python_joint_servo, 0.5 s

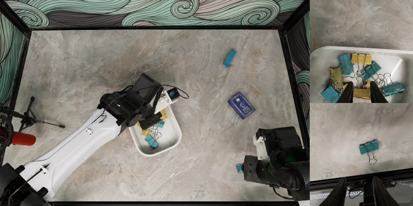R joints 6 62 51 -76 0 16, 158 -291 119, 4 -1 -100, -17 -99 0, 37. L joints -39 112 87 -43 8 24, 344 1 95, 21 -35 -91, -90 -44 -4, 28. Camera 166 -4 753, 30 1 -95, 0 -100 -1
right.servo_j([0.099, 1.081, 0.888, -1.330, 0.008, 0.276])
right.gripper.move(0.037)
left.servo_j([-0.674, 1.950, 1.526, -0.751, 0.139, 0.414])
left.gripper.move(0.028)

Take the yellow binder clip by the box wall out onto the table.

right.servo_j([0.099, 1.081, 0.888, -1.330, 0.008, 0.273])
left.servo_j([-0.654, 1.937, 1.389, -0.588, 0.181, 0.440])
left.gripper.move(0.038)
